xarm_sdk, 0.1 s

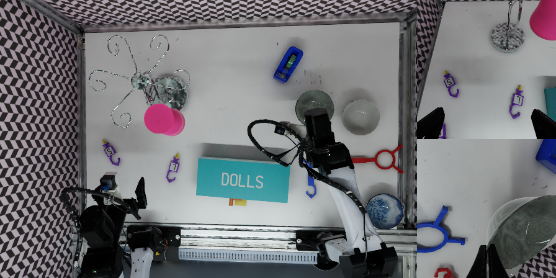R 391 -231 102, 32 -7 -94, 93 -17 33, 3. L 234 326 219, 70 0 -71, 0 -100 0, 93. Camera 377 -4 1071, -2 10 -99, -1 -100 -10
right.set_servo_cartesian([391.4, -230.9, 102.1, 160.7, 0.8, 79.6])
right.set_gripper_position(25)
left.set_servo_cartesian([233.7, 326.0, 218.6, -179.9, -44.6, 0.1])
left.set_gripper_position(850)

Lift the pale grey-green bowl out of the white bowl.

right.set_servo_cartesian([391.3, -230.3, 99.7, 160.7, 0.5, 79.7])
right.set_gripper_position(0)
left.set_servo_cartesian([233.7, 326.0, 218.5, -179.9, -44.5, 0.1])
